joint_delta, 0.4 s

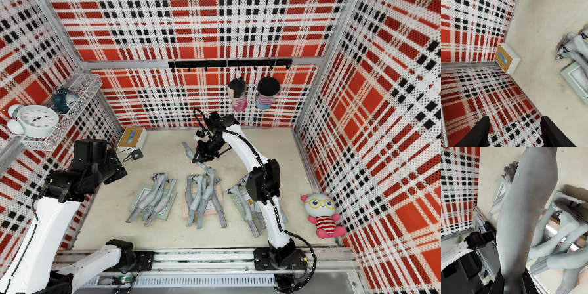R joints 30 127 132 -83 -46 12, 340 28 221, -23 69 -69, 28 -63 -73, 17. L joints -11 58 77 -62 -18 60, 271 303 323, 74 17 -66, -57 -36 -74, 53. Camera -128 -83 876, 64 1 -77, -1 -100 -2

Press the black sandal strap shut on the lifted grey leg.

R577547522582592058483 L659520463524567534501
